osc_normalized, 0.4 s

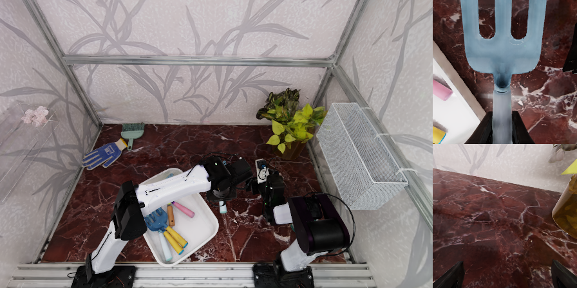R 377 -252 82, 92 16 -36, 21 -97 11, 94. L 248 -95 133, 27 -5 -96, 8 -99 8, 21. Camera -135 -66 884, 64 -1 -77, 0 -100 1

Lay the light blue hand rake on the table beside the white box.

[0.000, 0.000, 0.000, 0.000, 0.000, 0.000, -1.00, 0.029, -0.094, -0.400, 0.048, 0.044, -0.048, 1.00]
